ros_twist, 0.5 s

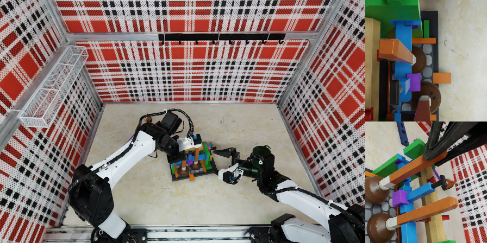R 246 -76 176, 37 89 -26, 61 -2 79, 78. L 273 55 178, 10 -49 -87, -98 -20 0, 14. Camera -121 64 886, 64 -1 -77, -1 -100 0

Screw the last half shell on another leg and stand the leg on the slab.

right_twist: {linear: {x: -0.001, y: 0.001, z: 0.002}, angular: {x: 0.01, y: 0.00, z: 0.01}}
right_gripper: {position: 0.079}
left_twist: {linear: {x: 0.012, y: 0.004, z: -0.008}, angular: {x: 0.00, y: 0.00, z: 0.00}}
left_gripper: {position: 0.000}
